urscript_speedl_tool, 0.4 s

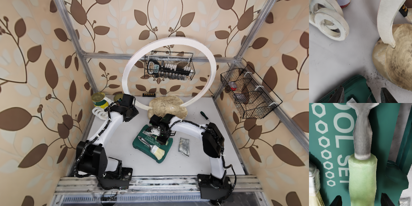R 94 827 380, 2 100 0, 47 -1 88, 47. L -118 711 515, 13 83 54, 76 -44 48, 44. Camera 909, 3 75 66, 100 -4 0

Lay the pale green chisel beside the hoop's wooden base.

speedl(in_tool([-0.006, -0.001, 0.015, 0.00, 0.00, 0.00]), a=5) # right
rq_move(140) # right
speedl(in_tool([0.000, 0.000, 0.000, 0.00, 0.00, 0.00]), a=5) # left
rq_move(132) # left
